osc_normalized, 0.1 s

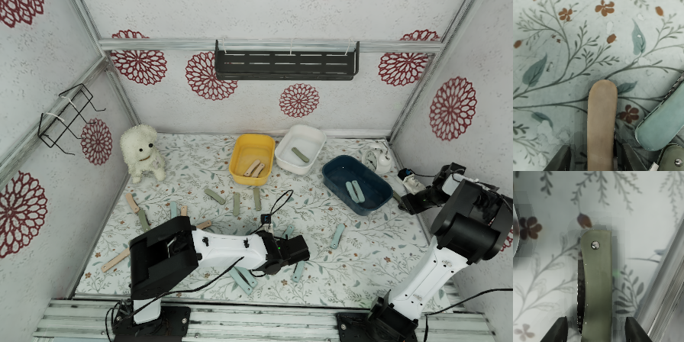R 386 -517 20, 35 7 -93, 40 -91 8, 46. L 204 -6 17, 50 5 -87, 7 -100 -2, 39. Camera -102 6 792, 63 3 -77, 3 -100 -1

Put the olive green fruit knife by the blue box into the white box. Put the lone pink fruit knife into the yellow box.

[-0.002, 0.002, 0.001, 0.000, 0.000, 0.000, 0.04, 0.003, 0.000, 0.001, 0.000, 0.000, 0.000, 0.18]
